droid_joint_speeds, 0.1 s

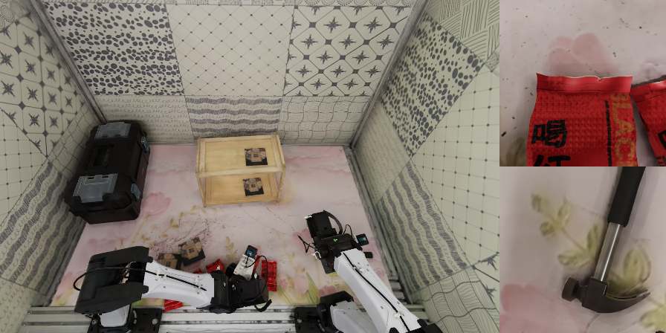R joints 14 54 32 -51 27 87, 188 -332 82, 33 -38 -87, -93 -26 -24, 78. L joints -85 104 54 -15 -37 -50, 135 -56 35, 61 -26 -74, -42 -91 -3, 50. Camera -104 -49 882, 63 -2 -78, -1 -100 2

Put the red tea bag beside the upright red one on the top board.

[0.42, -0.03, -0.02, -0.10, 0.07, 0.10, 0.16, 0.20, -0.36, 0.03, -0.12, 0.10, 0.40, 0.53]
